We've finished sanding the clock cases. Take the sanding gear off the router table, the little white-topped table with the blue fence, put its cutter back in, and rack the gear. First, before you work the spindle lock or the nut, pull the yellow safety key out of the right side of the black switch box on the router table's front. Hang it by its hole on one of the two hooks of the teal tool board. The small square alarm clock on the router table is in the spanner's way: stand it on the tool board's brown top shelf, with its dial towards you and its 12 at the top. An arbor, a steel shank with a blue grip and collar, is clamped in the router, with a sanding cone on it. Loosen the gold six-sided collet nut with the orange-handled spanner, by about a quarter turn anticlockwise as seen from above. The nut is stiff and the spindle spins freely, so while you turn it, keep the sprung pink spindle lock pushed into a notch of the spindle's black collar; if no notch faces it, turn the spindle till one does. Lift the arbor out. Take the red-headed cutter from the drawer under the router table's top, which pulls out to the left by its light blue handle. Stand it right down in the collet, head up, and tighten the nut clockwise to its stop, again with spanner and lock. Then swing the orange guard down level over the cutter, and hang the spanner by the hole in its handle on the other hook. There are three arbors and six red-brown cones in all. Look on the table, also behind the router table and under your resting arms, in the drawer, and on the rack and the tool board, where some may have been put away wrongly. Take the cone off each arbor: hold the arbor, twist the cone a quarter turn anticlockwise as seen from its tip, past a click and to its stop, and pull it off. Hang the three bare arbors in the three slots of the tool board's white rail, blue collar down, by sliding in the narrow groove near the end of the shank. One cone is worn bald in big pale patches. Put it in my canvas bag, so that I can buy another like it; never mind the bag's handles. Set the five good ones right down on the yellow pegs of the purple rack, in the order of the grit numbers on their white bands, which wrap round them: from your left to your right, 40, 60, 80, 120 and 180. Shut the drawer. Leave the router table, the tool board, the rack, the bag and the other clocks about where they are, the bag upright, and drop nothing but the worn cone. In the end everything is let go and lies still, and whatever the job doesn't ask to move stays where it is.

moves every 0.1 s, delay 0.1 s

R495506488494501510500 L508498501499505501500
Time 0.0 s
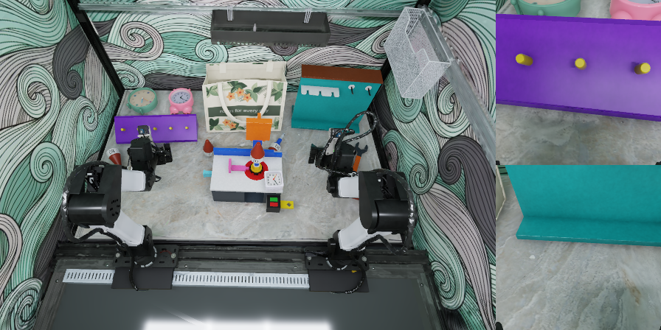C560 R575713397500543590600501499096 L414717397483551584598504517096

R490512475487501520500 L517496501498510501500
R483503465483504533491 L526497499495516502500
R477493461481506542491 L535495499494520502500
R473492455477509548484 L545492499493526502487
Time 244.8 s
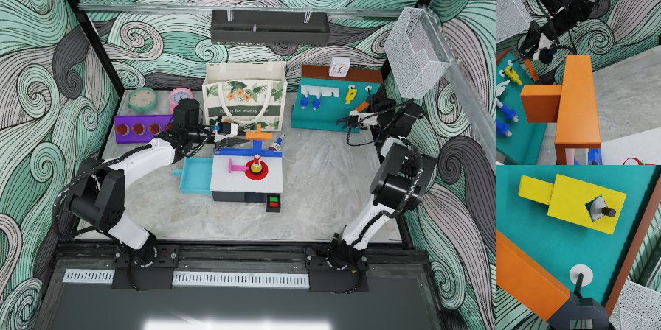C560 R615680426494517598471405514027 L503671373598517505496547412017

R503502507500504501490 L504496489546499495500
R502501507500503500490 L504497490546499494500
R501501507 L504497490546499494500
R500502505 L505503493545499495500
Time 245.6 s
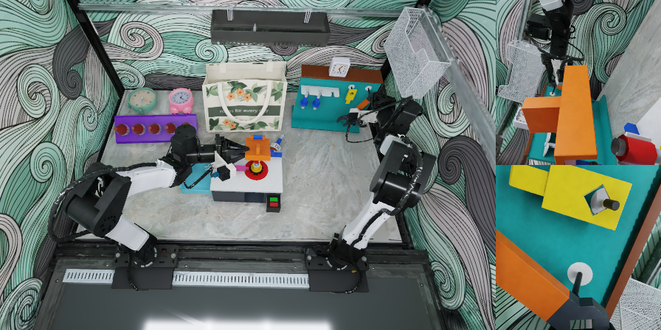C560 R616680428497516599471406515027 L503679366599507513497594467017

R499504502 L505507501529498497500
R500503501 L505505501526498497500
R500503500 L505505501524498497500
L504505501523499498500
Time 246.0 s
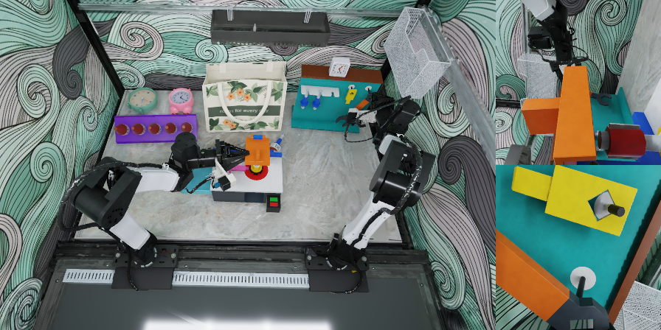C560 R616681428497517598471406515027 L503683366599503514498600492017

L504507501522499498500
L503508501519500499500
L503511501516500499500
L505503502512499498500
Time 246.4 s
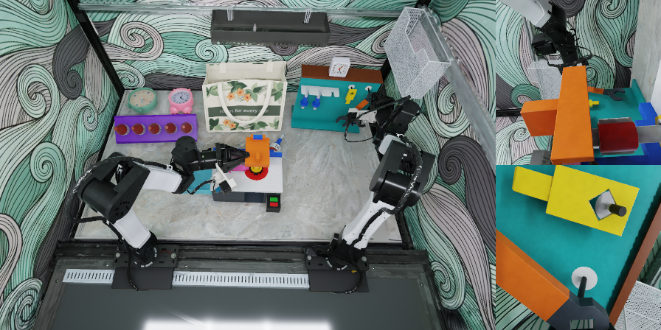C560 R616681428497517598472405516027 L503685366599500514499600510017

L506496504507499498500
L506497504504499499500
L506497504
L506497504502499499500
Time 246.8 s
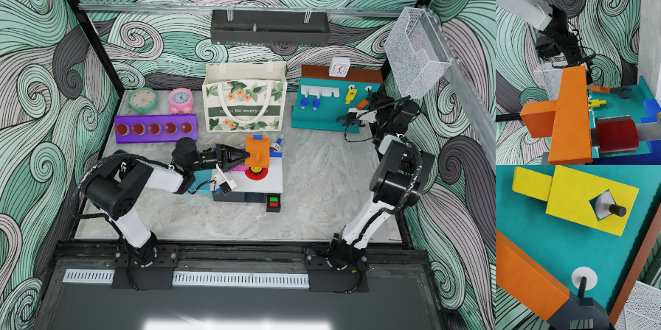C560 R616681428497517598472405516027 L503685367599498514500599516017

L506497504
L506497504
L506497504
L505498503
L503499503
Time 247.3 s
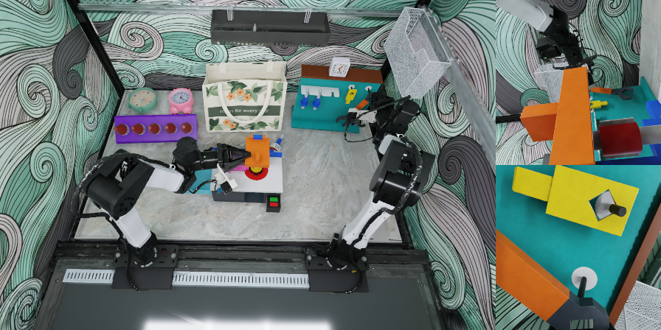C560 R616681428497517598472405516027 L504685367599498513500599517017

L501499503
L500498502
L500498501
hold
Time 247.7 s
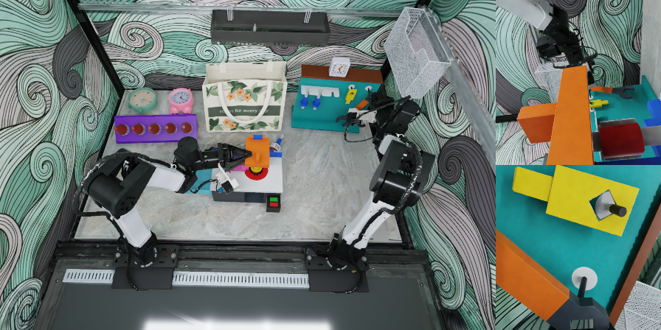C560 R616681428497517598472405516027 L505685367599497514500598517017

hold
hold
hold
R501499501501502499490
R502500502500505499490
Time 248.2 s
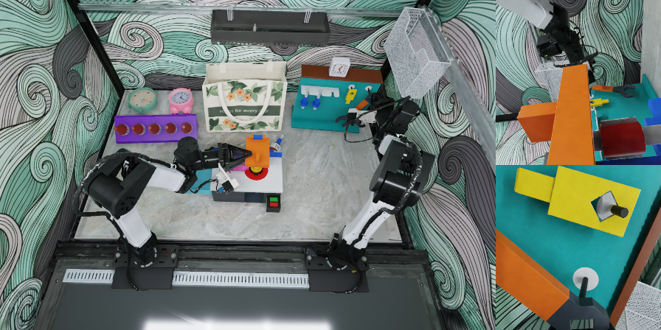C560 R616681428497517598472405516027 L505684368599497514500598518017

R503500503500506499490
R504500504500507499490
R505500503499508498490
R505500503499508498490
